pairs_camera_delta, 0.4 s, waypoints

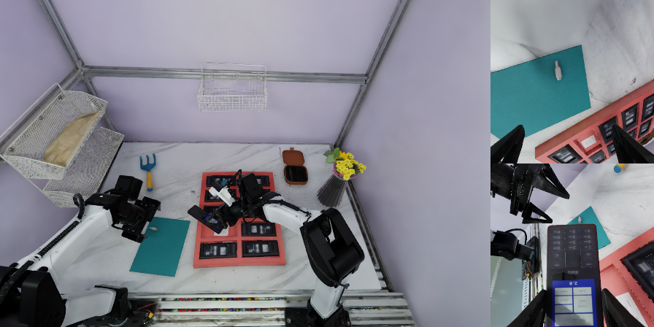R -114 191 795, -88 37 29, 25 -17 95, 55. L -330 205 805, 12 42 90, 32 -88 36, 91. Camera 862, 3 -65 -76

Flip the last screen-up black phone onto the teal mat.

R: position x=-8 y=-26 z=-38 rotation rx=-17.6 ry=-6.3 rz=+12.3 grip=-14 | L: position x=+42 y=-24 z=-43 rotation rx=+19.4 ry=+14.8 rz=-1.0 grip=+1
